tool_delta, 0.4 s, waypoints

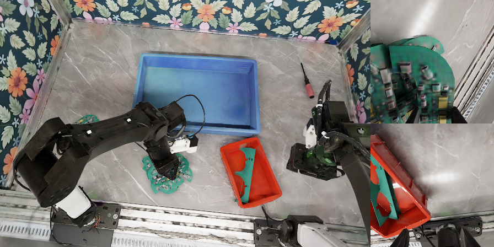R 324 670 149, 0 100 -1, 96 0 -26, 49. L -33 769 154, 28 84 -47, 43 -55 -72, 32. Camera 824, 2 92 38, 100 -2 0

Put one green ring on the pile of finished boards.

R500500500500500500501 L500497511498500500490
